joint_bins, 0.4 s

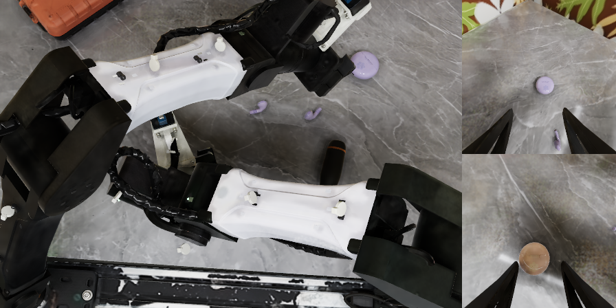R joints 72 116 73 -26 24 46, 195 95 33, 49 19 -85, 37 -93 1, 62. L joints -47 124 89 -8 8 1, 381 -132 87, 39 -62 -68, -80 -60 8, 75. Camera -6 5 803, 29 2 -96, 6 -100 0

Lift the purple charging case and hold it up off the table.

133 94 72 176 135 127 167 118 162 185 86 110 119 203
